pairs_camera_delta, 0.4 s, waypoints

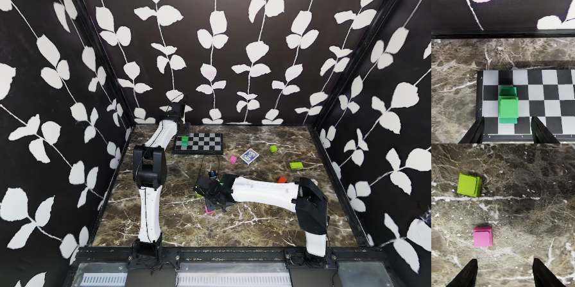R 8 248 824, -8 39 92, 96 -21 17, 60. L -177 -64 1035, 0 10 99, 100 1 0, 52. Camera 884, 2 -64 -77

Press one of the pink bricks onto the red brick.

R: position x=-21 y=+22 z=+12 rotation rx=-2.3 ry=-0.9 rz=-1.7 grip=-1 | L: position x=+0 y=+2 z=+4 rotation rx=-0.1 ry=-0.1 rz=+0.1 grip=+1
